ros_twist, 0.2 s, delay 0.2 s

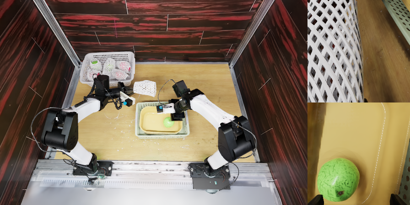R 277 -102 108, 8 40 -91, 98 13 14, 67. L 391 97 167, 40 -85 -34, -43 15 -89, 3. Camera -102 -33 916, 49 2 -87, 2 -100 -2

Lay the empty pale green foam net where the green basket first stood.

right_twist: {linear: {x: 0.092, y: 0.053, z: 0.096}, angular: {x: 0.27, y: 0.19, z: -0.30}}
right_gripper: {position: 0.077}
left_twist: {linear: {x: 0.000, y: 0.000, z: 0.000}, angular: {x: 0.00, y: 0.00, z: 0.00}}
left_gripper: {position: 0.000}
